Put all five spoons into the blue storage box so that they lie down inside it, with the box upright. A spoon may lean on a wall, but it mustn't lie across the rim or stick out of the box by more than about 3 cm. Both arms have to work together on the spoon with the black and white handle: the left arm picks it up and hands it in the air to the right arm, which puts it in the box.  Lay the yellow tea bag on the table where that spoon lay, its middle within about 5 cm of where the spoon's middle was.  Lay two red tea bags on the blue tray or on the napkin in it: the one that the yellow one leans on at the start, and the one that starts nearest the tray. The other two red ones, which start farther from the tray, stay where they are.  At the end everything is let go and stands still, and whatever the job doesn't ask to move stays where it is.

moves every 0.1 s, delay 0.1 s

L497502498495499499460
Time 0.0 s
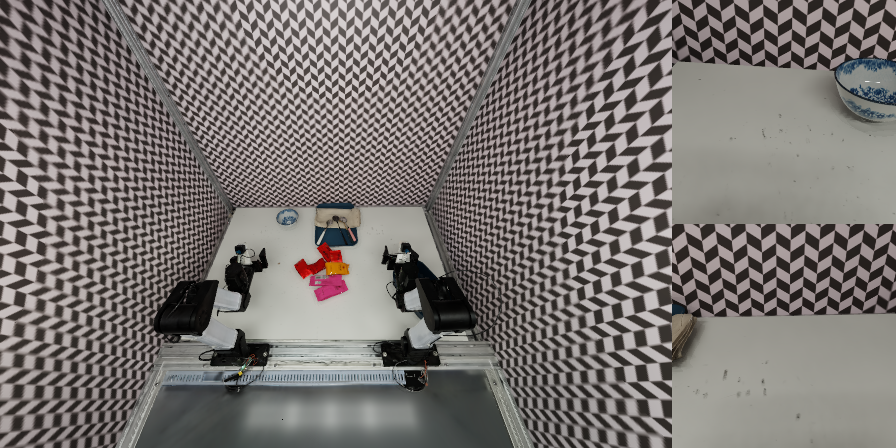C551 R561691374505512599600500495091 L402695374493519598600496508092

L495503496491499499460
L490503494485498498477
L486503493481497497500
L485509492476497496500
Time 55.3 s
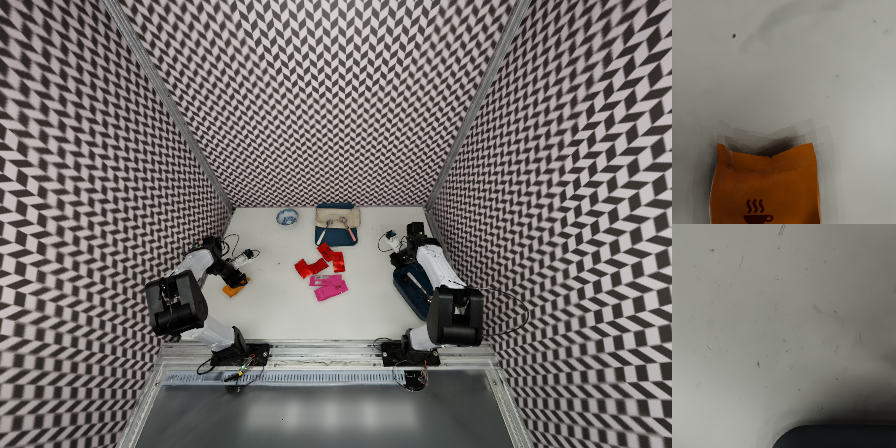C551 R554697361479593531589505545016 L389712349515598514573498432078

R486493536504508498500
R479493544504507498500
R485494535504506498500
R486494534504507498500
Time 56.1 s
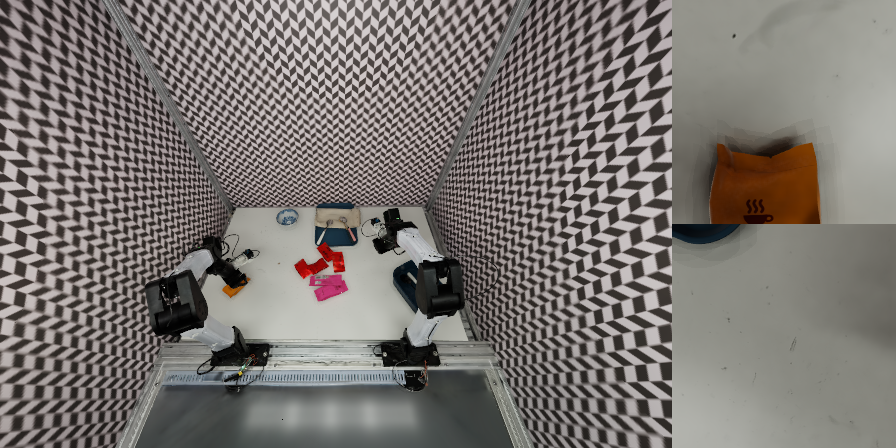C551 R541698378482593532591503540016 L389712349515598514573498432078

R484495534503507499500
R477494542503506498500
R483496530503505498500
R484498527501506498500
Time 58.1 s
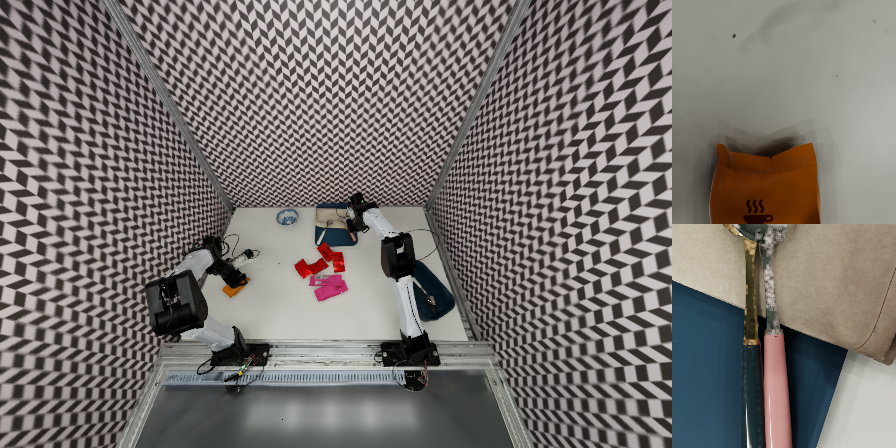C551 R517709411486593534595503530016 L389712349515598514573498432078

R497504512503502498500
R497502511503502499500
R498500509503502499500
R499498508503502499500
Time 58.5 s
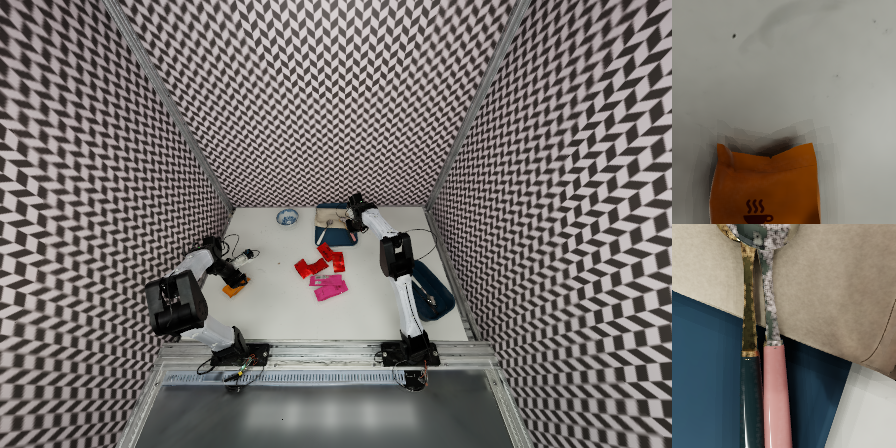C551 R517711412486593533595503530016 L389712349515598514573498432078

R500497508504502499500
R499497508503502499500
R500497508503502499500
R500497507503502499500
R500498507503502498500
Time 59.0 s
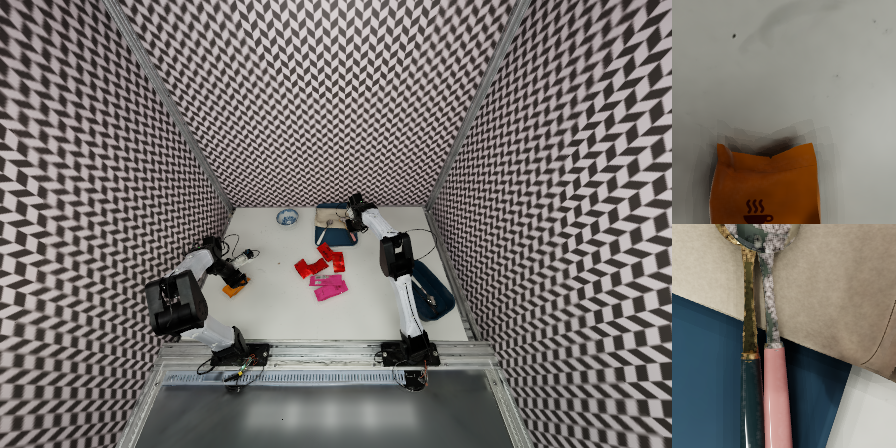C551 R517711413486593534595503530016 L389712349515598514573498432078

R500498507503502498500
R500498507503502498500
R500498507503502499500
R500498507503502499500
R499498506503502499500
R499498506503501499500
R499498506
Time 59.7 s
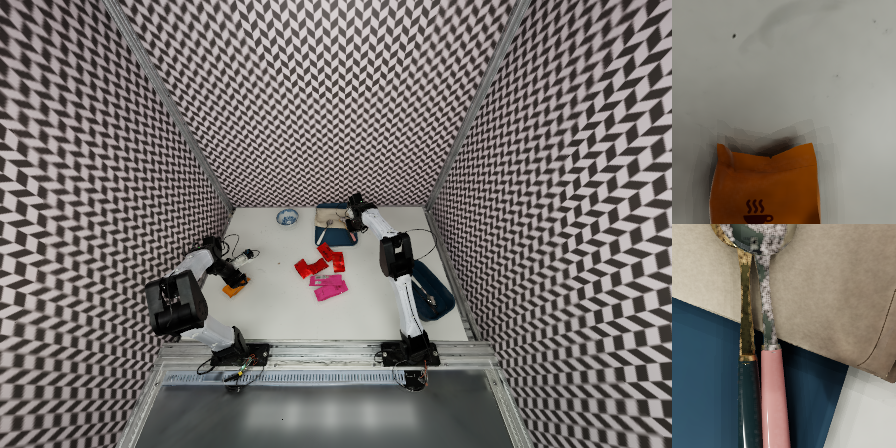C551 R517710413487593534596503529016 L389712349515598514573498432078

R500499506
R500499505
R500499505
R500499505
R500499505
R500499505
R500499505
R500499505
R500499505
R500499505
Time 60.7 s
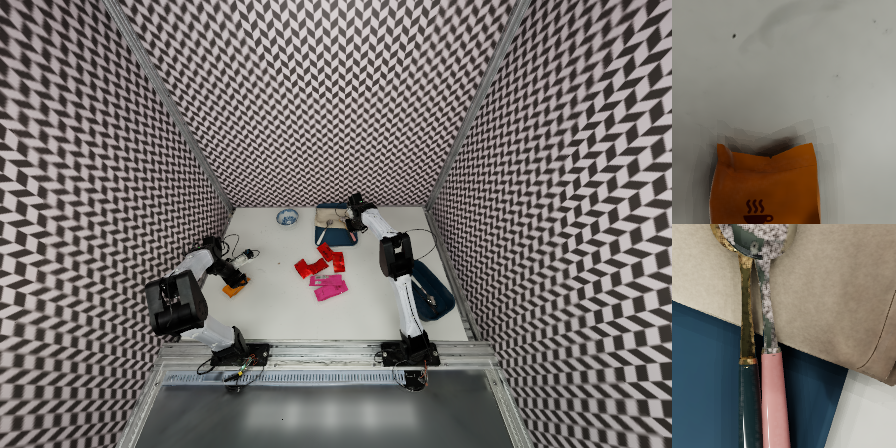C551 R517710413487593535596502529016 L389712349515598514573498432078

R500499504
R500499502
hold
hold
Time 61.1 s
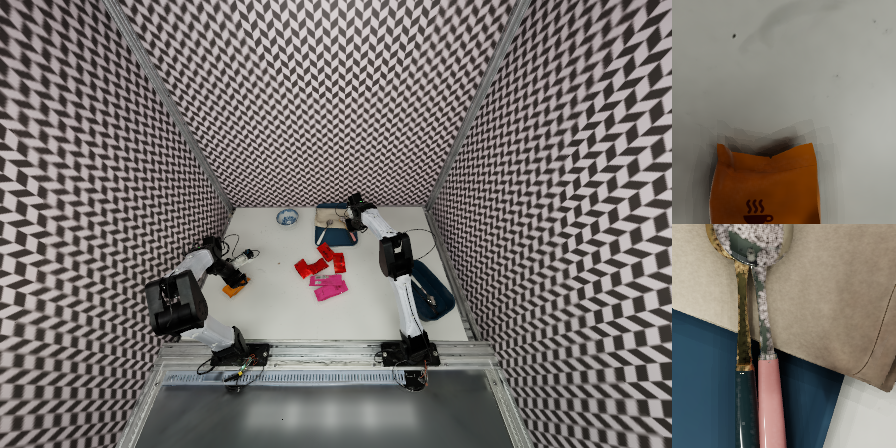C551 R517710414488592536596501529016 L389712349515598514573498432078

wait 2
R499502502
R498505503
R498506504
R497508505
R497508505
R497506505
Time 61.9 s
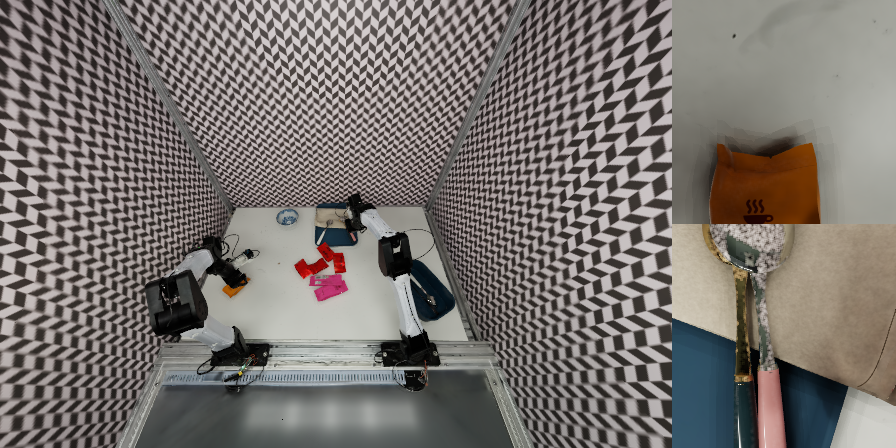C551 R516712415488592536596501529017 L389712349515598514573498432078

R498506505
R498506505
R498506505
R498507505
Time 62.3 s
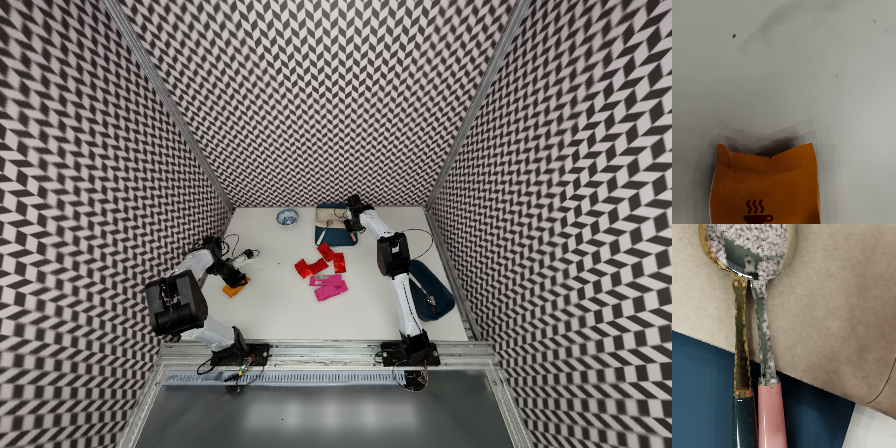C551 R515715416488592536596501529017 L389712349515598514573498432078

R498507505
R498506505
R498507505
R498507505
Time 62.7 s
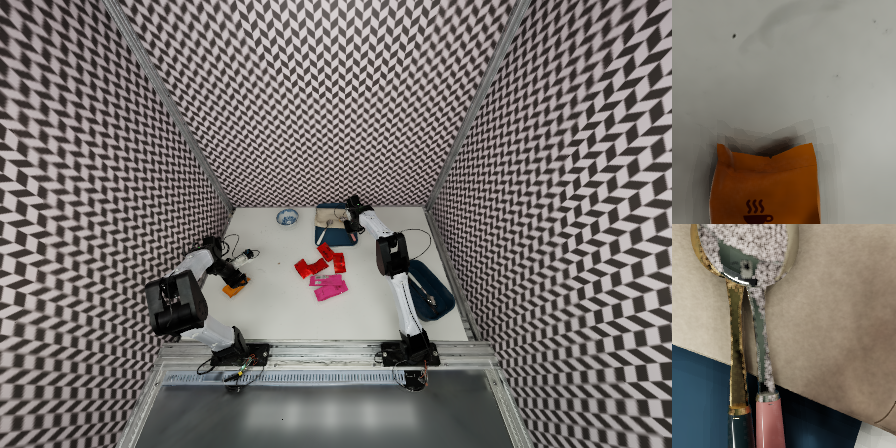C551 R515717417488592536596501529017 L389712349515598514573498432078

R498507504
R498508503
R499508503
R499508503
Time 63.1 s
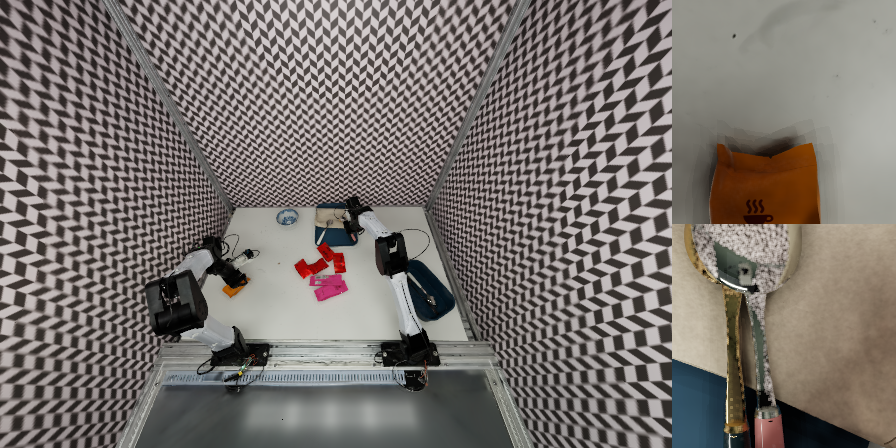C551 R515719418488592537596501529017 L389712349515598514573498432078

R500511501
R501513500
R502515498
R503518496
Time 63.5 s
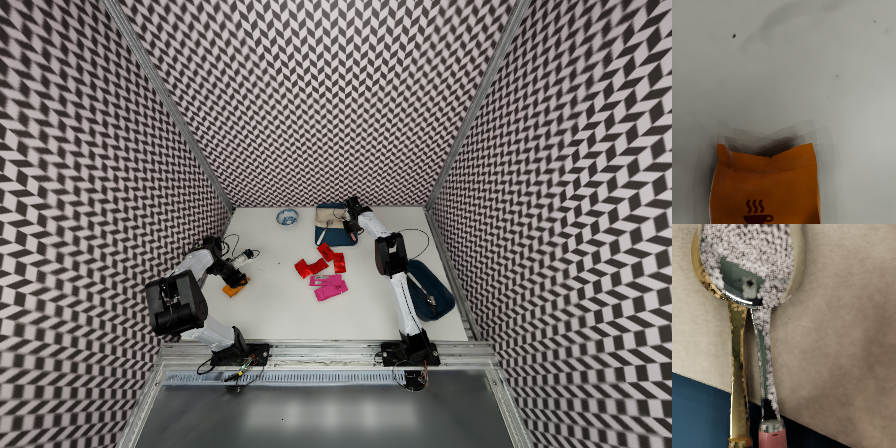C551 R514719420487591539596501529017 L389712349515598514573498432078

R503521494497500499500
R504523492496500499500
R500500500500500500500
R500500500500500500500
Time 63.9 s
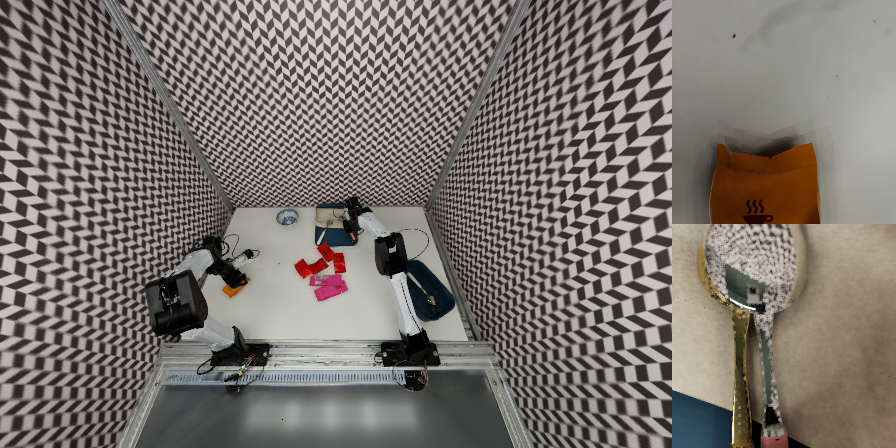C551 R513719421486590542596501529017 L389712349515598514573498432078

hold
hold
R500504498497500499510
R500507496494500498510
R499508496493500498506
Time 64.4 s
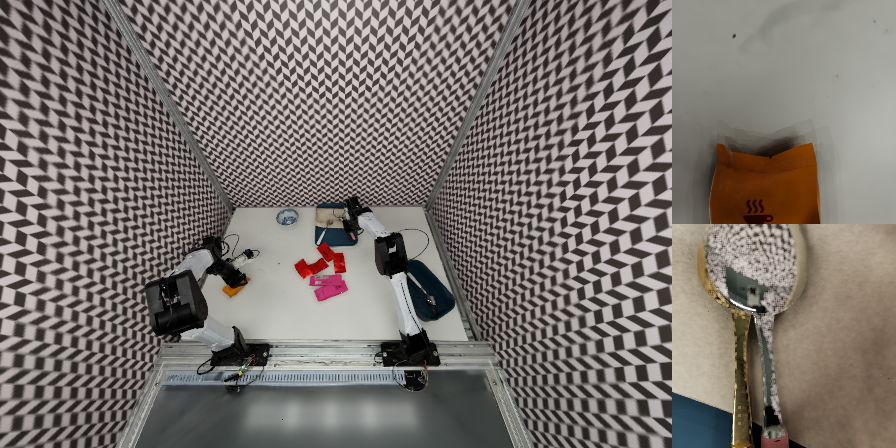C551 R513719422486590542596501529023 L389712349515598514573498432078

R500512492493500498500
R500514488494500498500
R500515488494500499500
R501517488495500499500
